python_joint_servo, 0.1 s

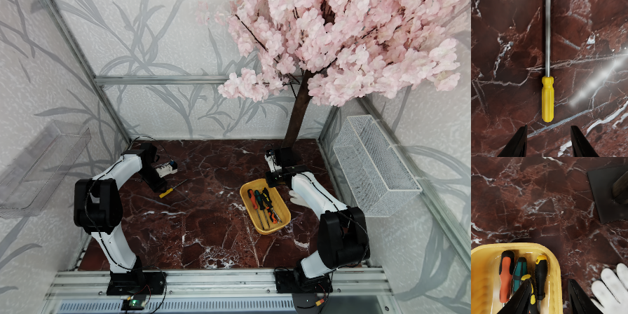R joints 11 88 63 -33 -3 -7, 379 -219 132, 51 16 -84, 33 -94 2, 37. L joints -1 109 82 -58 6 46, 373 285 70, 8 -10 -99, -73 -69 1, 44. Camera -125 -58 884, 64 0 -77, -1 -100 0
right.servo_j([0.198, 1.532, 1.107, -0.573, -0.053, -0.120])
right.gripper.move(0.037)
left.servo_j([-0.010, 1.897, 1.431, -1.018, 0.096, 0.799])
left.gripper.move(0.044)

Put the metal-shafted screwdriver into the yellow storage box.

right.servo_j([0.060, 1.674, 1.276, -0.683, -0.145, -0.275])
right.gripper.move(0.036)
left.servo_j([-0.023, 1.987, 1.365, -0.863, 0.093, 0.792])
left.gripper.move(0.045)
